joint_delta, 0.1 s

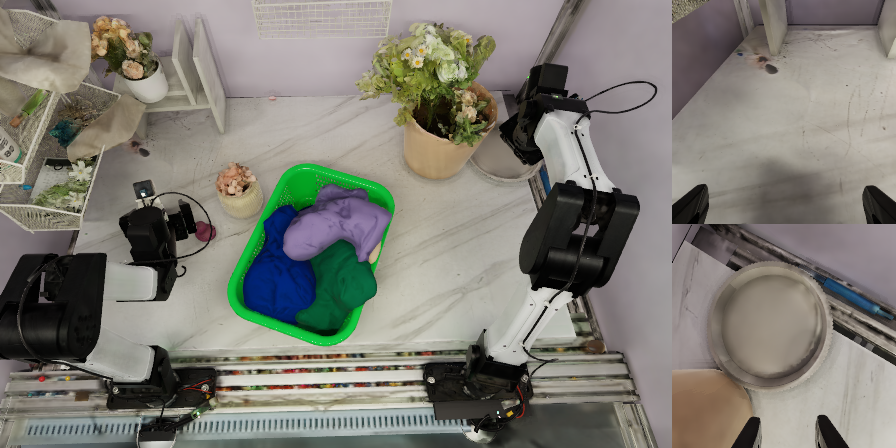R joints -14 109 94 -45 10 42, 455 -442 160, 42 -29 -86, -81 -55 -20, 34. L joints -1 90 18 49 -20 0, 365 354 78, 86 32 -39, 30 -95 -12, 91. Camera -99 -29 859, 47 -1 -88, -2 -100 0

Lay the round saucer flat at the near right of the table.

R468520460543471567501
